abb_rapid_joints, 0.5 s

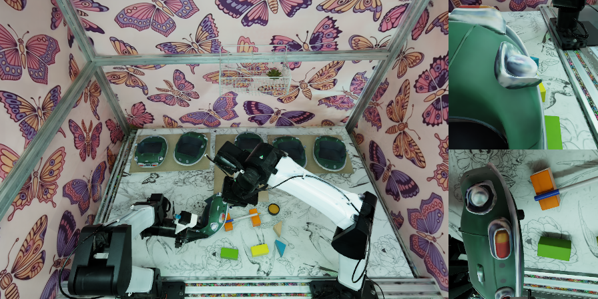R joints 57 110 117 -82 -7 65, 211 48 225, 3 28 -96, -13 -95 -28, 11. L joints -1 82 31 -51 76 101, 157 137 124, -6 -97 -23, -100 6 0, 21. Camera -116 61 883, 63 1 -77, -1 -100 -2
T_ROB_R: MoveAbsJ [56.7,110.4,117.2,-81.9,-6.7,65.1], vmax, fine, tool0;
T_ROB_R: g_MoveTo 10.8;
T_ROB_L: MoveAbsJ [-1.2,81.6,31.1,-50.8,76.0,101.4], vmax, fine, tool0;
T_ROB_L: g_MoveTo 20.7;

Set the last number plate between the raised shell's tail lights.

T_ROB_R: MoveAbsJ [58.4,114.6,123.6,-84.6,-6.6,66.1], vmax, fine, tool0;
T_ROB_R: g_MoveTo 0.0;
T_ROB_L: MoveAbsJ [-1.2,81.7,31.1,-50.8,76.0,101.5], vmax, fine, tool0;
T_ROB_L: g_MoveTo 0.0;
